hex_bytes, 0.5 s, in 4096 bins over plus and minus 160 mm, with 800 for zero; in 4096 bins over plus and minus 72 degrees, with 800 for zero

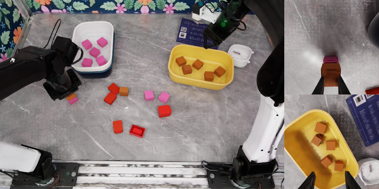R 236 540 508, -17 97 15, 70 1 72, 49. L -270 637 360, -14 97 18, 80 0 60, 24. Camera 701, -1 88 48, 100 1 0

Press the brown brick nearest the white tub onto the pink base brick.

80080080080080080078F7F2802826800800800D9D
